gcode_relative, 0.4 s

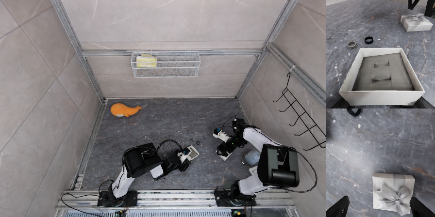R 254 -300 61, 5 23 -97, 64 -76 -15, 91. L 225 -82 18, 52 -74 -43, -82 -58 0, 69. Camera -122 67 901, 64 0 -76, 0 -100 0

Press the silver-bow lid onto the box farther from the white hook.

T1 G91 G1 X-8.0 Y-9.0 Z-3.4 A-1.5 B-1.1 C0.4 S91.3
T2 G91 G1 X0.0 Y0.0 Z0.0 A0.0 B0.0 C0.0 S65.9
